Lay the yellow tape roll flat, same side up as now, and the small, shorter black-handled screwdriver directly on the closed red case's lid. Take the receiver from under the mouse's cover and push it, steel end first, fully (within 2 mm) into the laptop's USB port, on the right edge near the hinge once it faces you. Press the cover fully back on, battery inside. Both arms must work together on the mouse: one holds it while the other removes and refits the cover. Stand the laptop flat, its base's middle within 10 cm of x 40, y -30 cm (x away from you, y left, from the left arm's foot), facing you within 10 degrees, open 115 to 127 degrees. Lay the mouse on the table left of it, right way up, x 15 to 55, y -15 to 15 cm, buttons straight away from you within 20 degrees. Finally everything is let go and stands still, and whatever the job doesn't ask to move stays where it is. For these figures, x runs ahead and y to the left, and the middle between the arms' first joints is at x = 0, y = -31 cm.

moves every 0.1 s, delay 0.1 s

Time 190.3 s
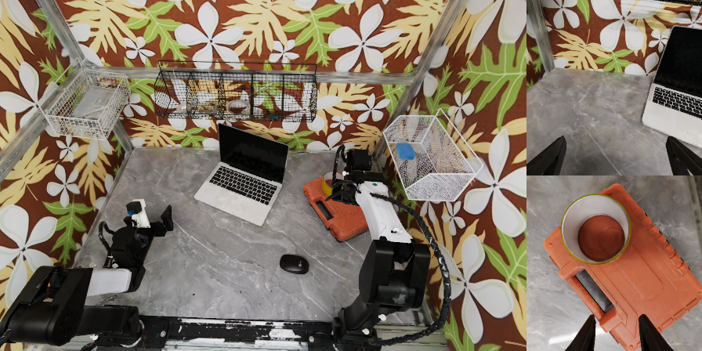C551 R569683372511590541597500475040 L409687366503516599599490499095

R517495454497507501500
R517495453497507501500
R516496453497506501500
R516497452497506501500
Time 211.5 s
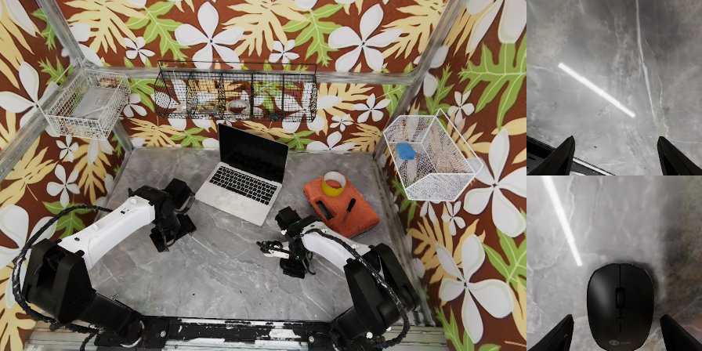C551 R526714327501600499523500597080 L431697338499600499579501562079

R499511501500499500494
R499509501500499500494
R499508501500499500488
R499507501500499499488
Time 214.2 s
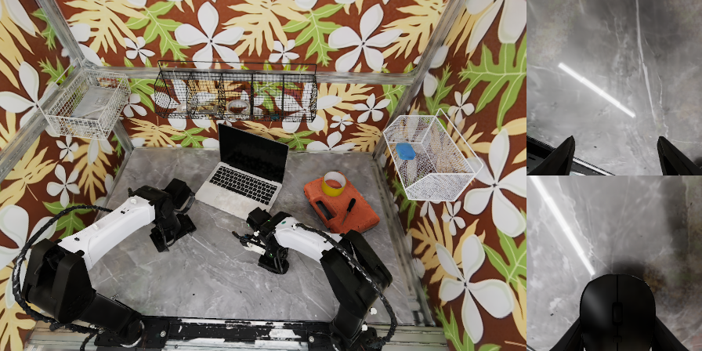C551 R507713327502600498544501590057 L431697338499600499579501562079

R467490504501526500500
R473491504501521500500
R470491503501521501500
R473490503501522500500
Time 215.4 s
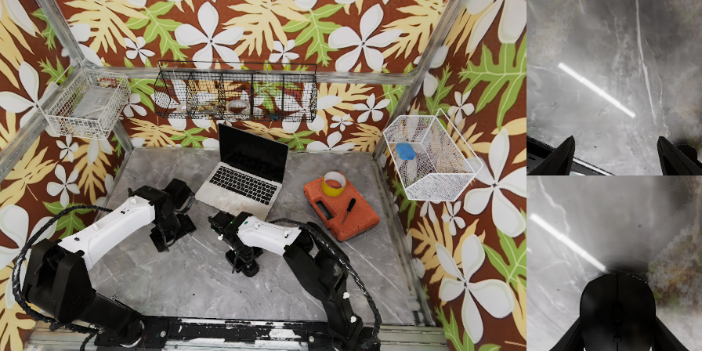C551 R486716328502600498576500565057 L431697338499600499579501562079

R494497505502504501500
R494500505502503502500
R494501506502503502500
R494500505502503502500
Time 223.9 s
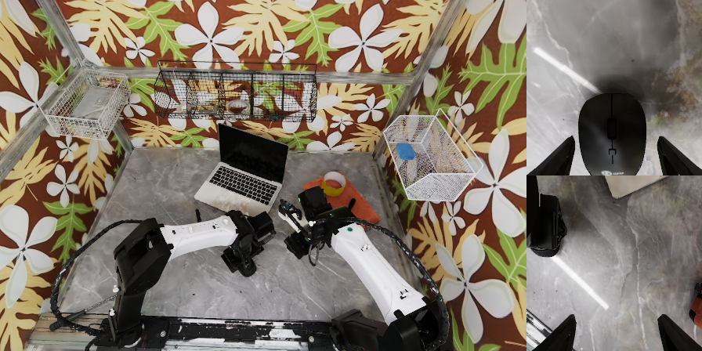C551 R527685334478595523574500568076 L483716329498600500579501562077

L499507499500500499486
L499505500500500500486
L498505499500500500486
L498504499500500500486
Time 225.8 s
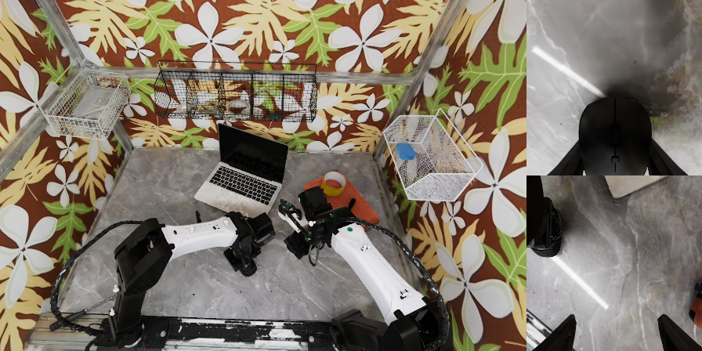C551 R527685334478595523574500568076 L483717329499600500578501562056

L509461511503496485490
L512460518505493479490
L515465524507492475490
L517472525507491473490
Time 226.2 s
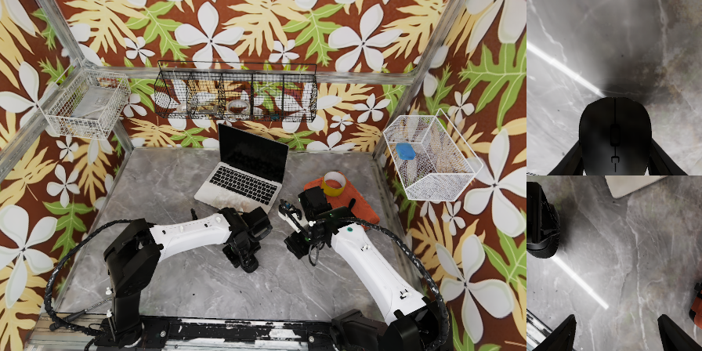C551 R527685334478595523574500568076 L485710332513599501574490566056

L520474525508493471490
L522471527510493470490
R489496498497502507494 L522464529512494468490
R478494496493504514494 L523457531514495467490
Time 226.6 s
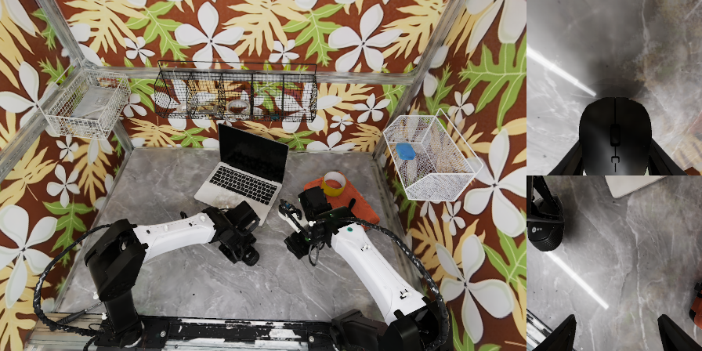C551 R527685334478595523574501568075 L485710336529596505566476571056

R469489494490505521488 L521453531515496466490
R462485494488506525492 L519450531516496466490
R459481494486506527500 L516446529517497466490
R458478495485506528500 L514442528518498466490
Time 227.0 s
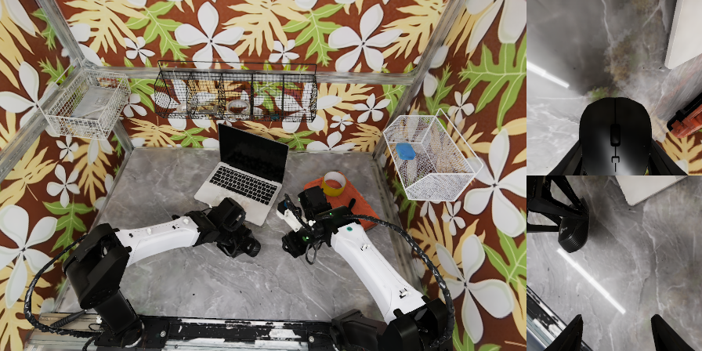C551 R520684332465592517576517563063 L487705341551585514553456572056

R458475495485506528500 L512438525519500466490
R459472495484505528500 L509434523521501466490
R460469495484505528500 L506431519523502467490
R461467495483504528500 L503429516524502467490
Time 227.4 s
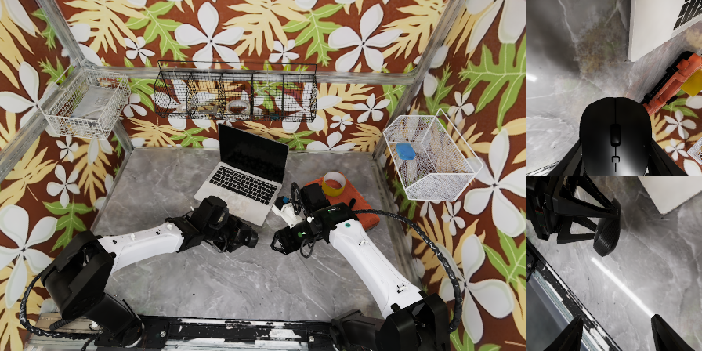C551 R511679330445583508573543553063 L486698345569568523538439569056

R463465495482503527500 L499426512526503468490
R465463495482502527500 L496424509527504469490
R467461495481501527500 L492422504529505470490
R469460493481500526500 L490421499530505470490
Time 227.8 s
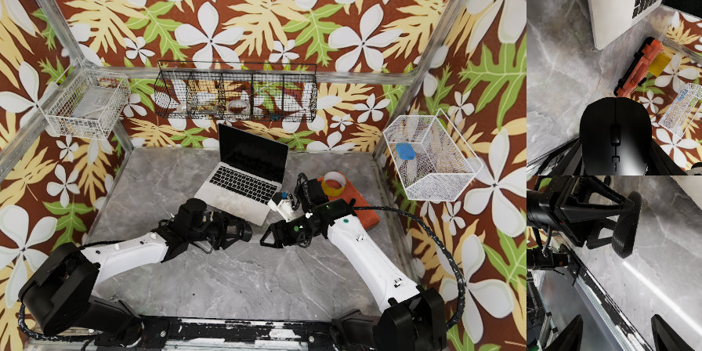C551 R502671328426568497562569538063 L482687347584545532519422559056

R472458493480499526500 L486422492532506472490
R474456494480499526500 L484423486533507473490
R475455493479497525500 L481425480535507475490
R476454493479496525500 L479426474537508476490
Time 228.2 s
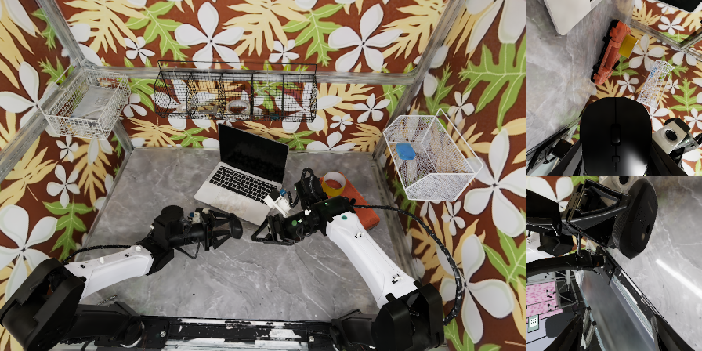C551 R496663326415552489548584524063 L476678344591524535505412546056

R471459491481496522500 L479431470537508479490
R467466489484495519500 L480436469535507482490
R467473488487495517500 L483442470533506484490
R473480491492496513500 L486449472530505487490
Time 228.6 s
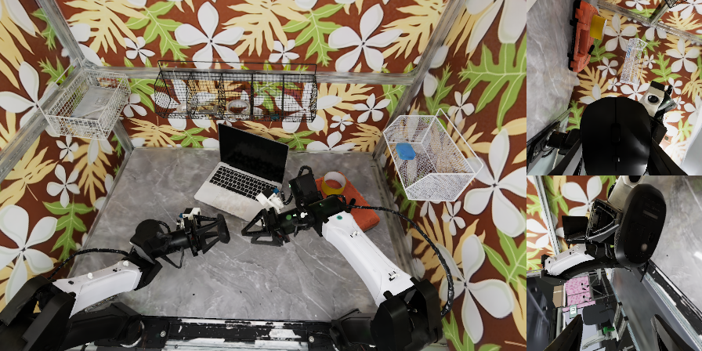C551 R488656323408534480533594508063 L470668337594502534492404528056

R478482495497498510500 L488456476527504489490
R481483497501498508500 L489460479524504491490
R484486497502498507500 L490463482522503492490
R487489498503499505500 L491466484520502493490
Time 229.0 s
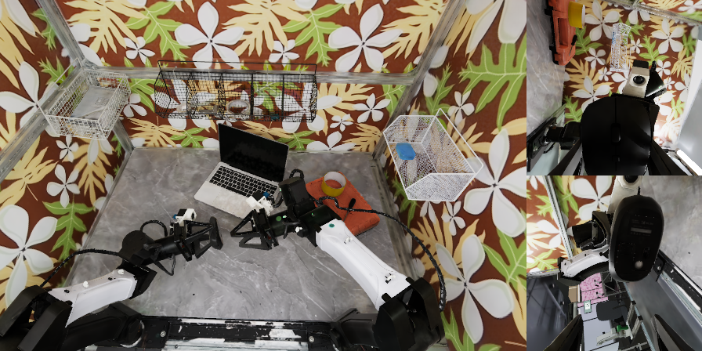C551 R482654321406526477527596501063 L466663331595491530486402515056

R489491498503499505500 L492469484518501494490
R490492498504499504500 L492471485518501494490
R490494499504499504500 L492472486517501494490
R490494499504500503500 L492474488516500495490
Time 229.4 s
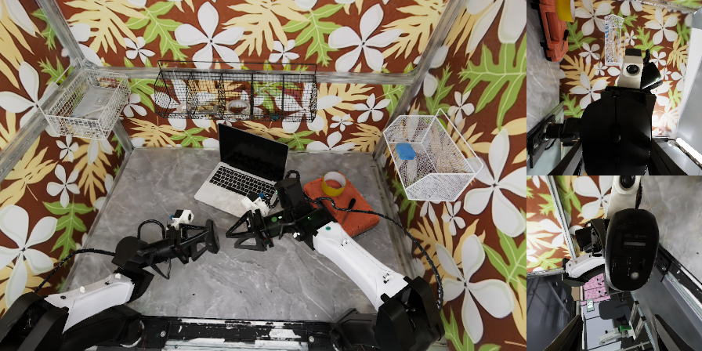C551 R479654321406525476525597500063 L465661328595487527484402509056

R492495500504500503500 L494475491515500495490
R495495501504500503500 L495475492514500495490
R497494501504500503500 L496477495513500496490
R497494501504499503500 L496479496511499496490
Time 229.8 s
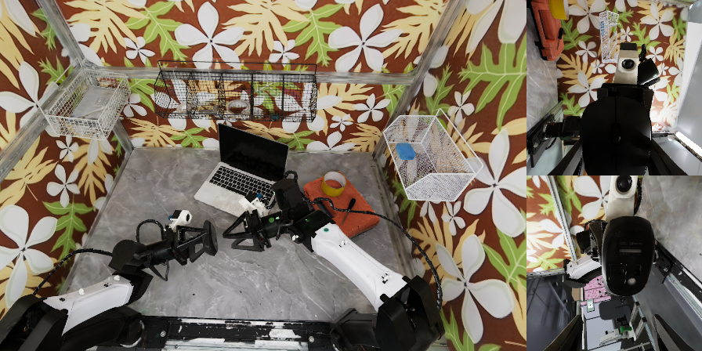C551 R477654320406524476525597500063 L464660326595484525482402505056

R497495501504499503500 L496480496511499496490
R498495500504499502500 L496480496511499496490
R498496500503499502500 L496482497510499497490
R499497499 L497485497508499497490
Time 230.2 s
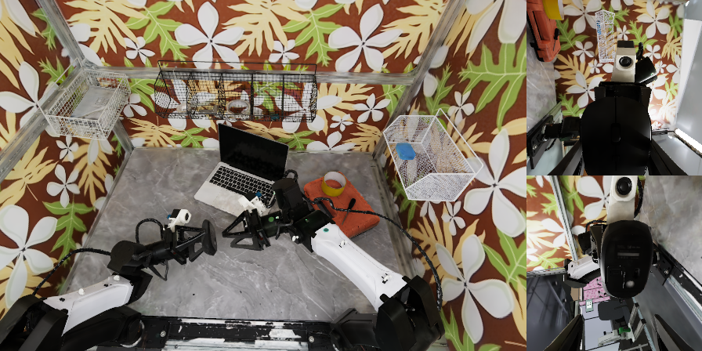C551 R477653321406523476524597502063 L464657326595481525480402501056

R499498500 L499489498506500498490
L500494499503500499490
L500497501
L501499501
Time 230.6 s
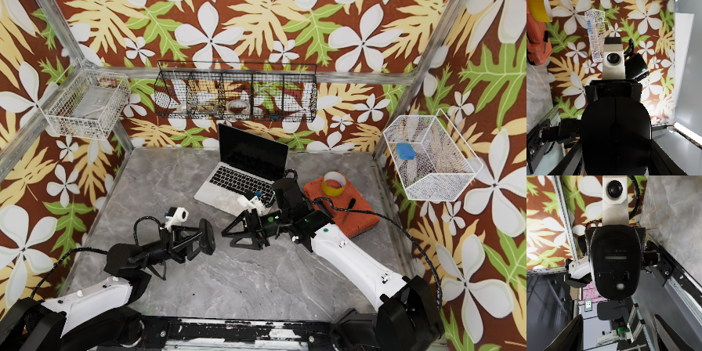C551 R477652321406523477523597503063 L463655325595478524478402496056

hold
hold
hold
hold
L500502501
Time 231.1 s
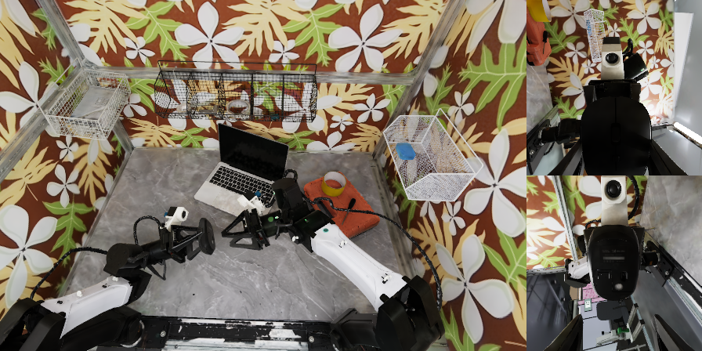C551 R477652321406523477523597504063 L463654325595478524478403495056

L500502501
hold
hold
R492501495
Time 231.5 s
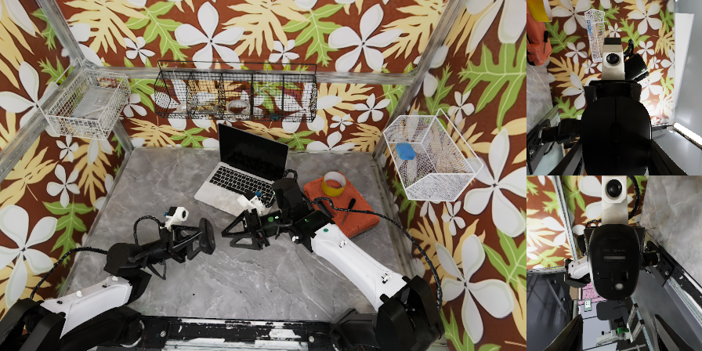C551 R477652321406523477523597504063 L463654325595478524478402496056

R486501492499501500500
R482502491
R484503496499504500500
R487502500500505500500
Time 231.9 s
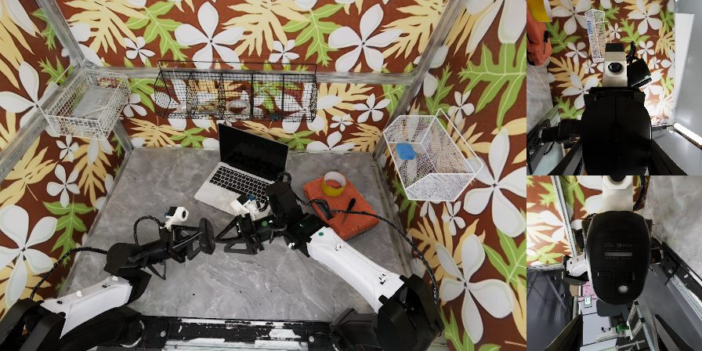C551 R472653316406522474522597504063 L463654325595478524478402496056

R489501502500506500500
R491501502499505500500
R492502503499505500500
R492502503499504500500
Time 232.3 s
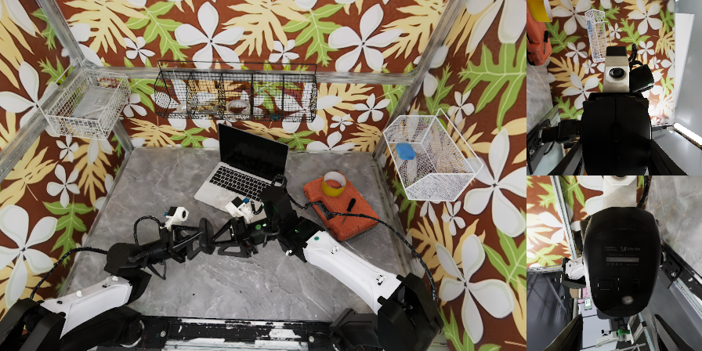C551 R469653315406522475522598504063 L463654325595478524479402496056

R491503503499504499500
R493503504499503499500
R495505505499503499500
R497505506499503499500
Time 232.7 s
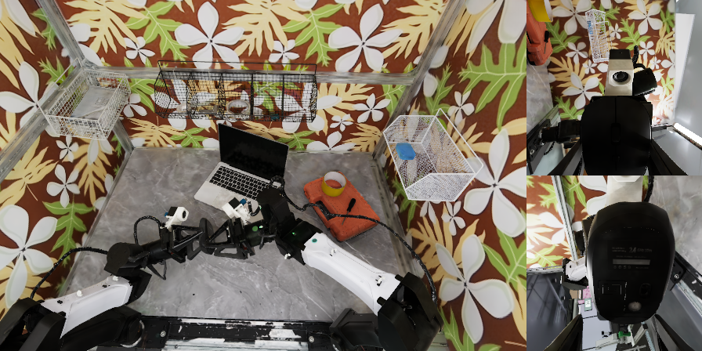C551 R467652314405522476521598504063 L463655325595478524479402496056

R497505507499503499500
R497505506499503499500
R497505506499503499500
R498505506499503499500
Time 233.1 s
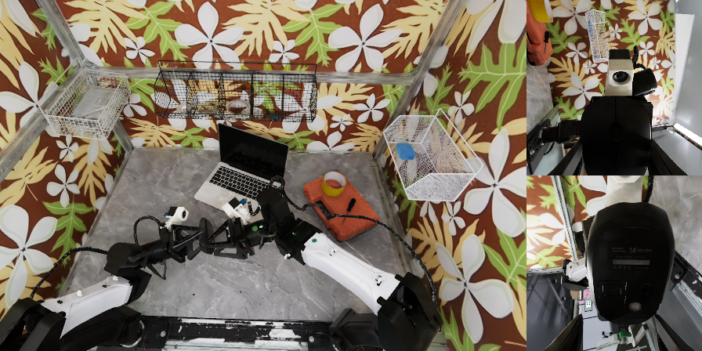C551 R467652315405522476521598504063 L463655326595478524479402496056

R498505505
R499503504
R500502501
hold
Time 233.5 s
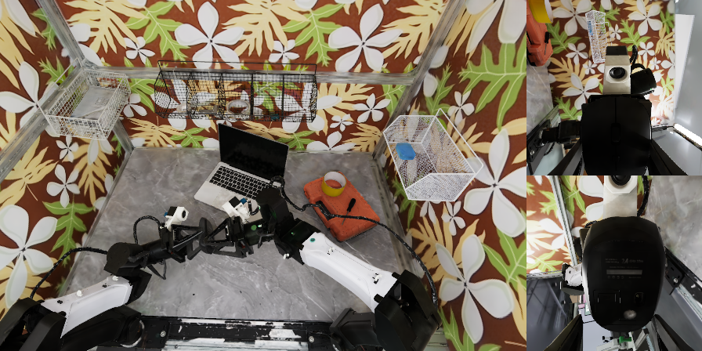C551 R466653316405522479522598503063 L463655326595478525479402496056

R501501498
R501501498
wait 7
R501499499500499500495
R501500499500499500495
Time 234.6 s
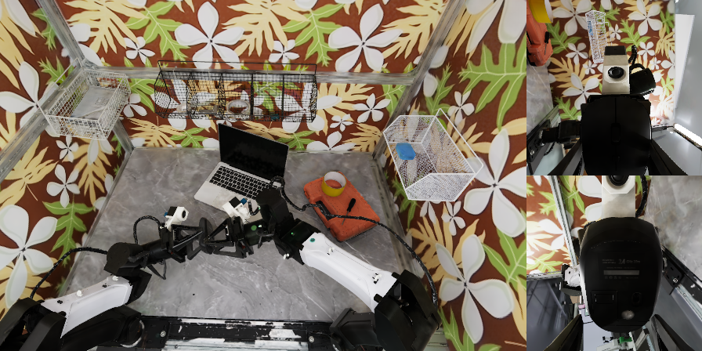C551 R466654316405522479522597503062 L463655326595478524479402496056

R501500499500500500491
R501499499500500500491
R501499499501499500491
R500498499501499501494
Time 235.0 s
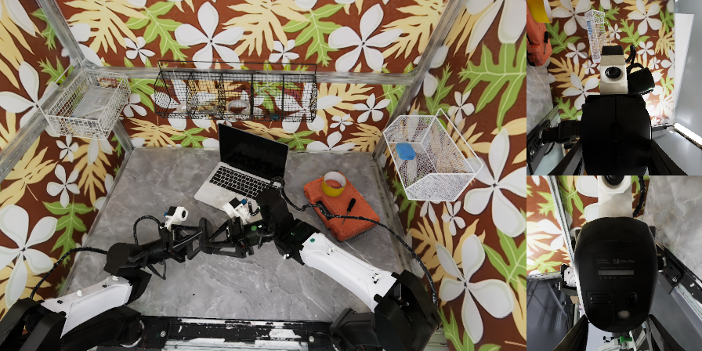C551 R466654316405523479523597502053 L463654326595478524479402496056

R500498499501500501495
R500498500501500501495
R500498499501500501506
R500498500
R500498500
R500498500
R500498500
R500498500
R500498500
R500498500
R500498500
R500498500
R500498500
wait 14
R502498501
R505497501
R507497502
R509496502
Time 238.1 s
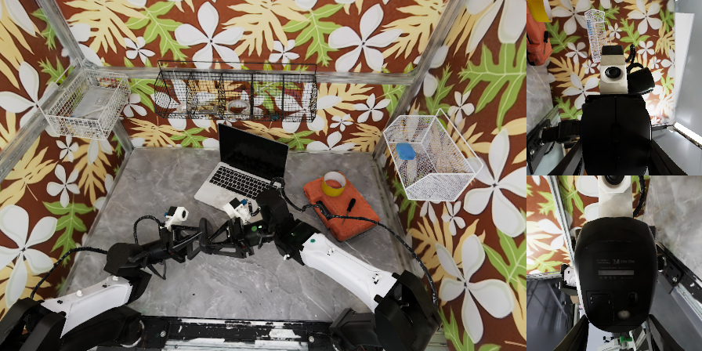C551 R466654316405523479523597502053 L463654325595478524478402496056

R510496501
R512496502
R514496503
R516496504 L499501501
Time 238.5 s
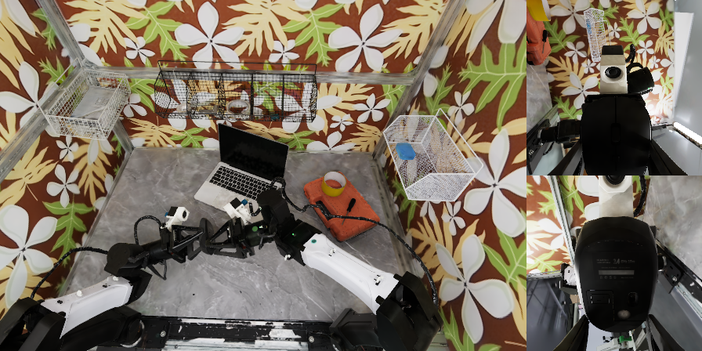C551 R468654316405522479522597503052 L463654325594477524478403496056

R515497503 L499502501
R510503500497498498500
R506510500495498495500 L500499498
R503512500494499495500 L500499498
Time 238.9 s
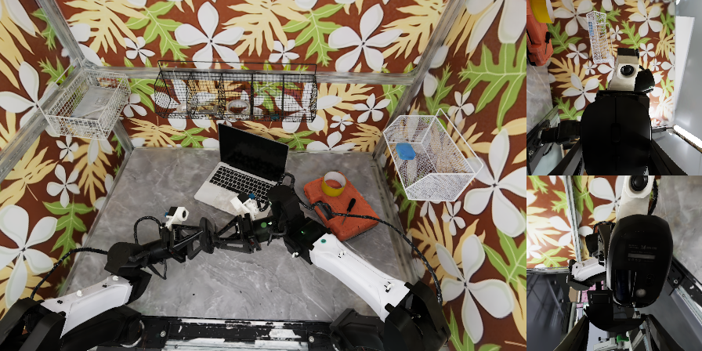C551 R472649317404519480518598508052 L463655326594479525479402497056

R502511500494499495500 L500499498
R501510501494500495500 L500499498
R501510502494500495500
R501510502494500495500
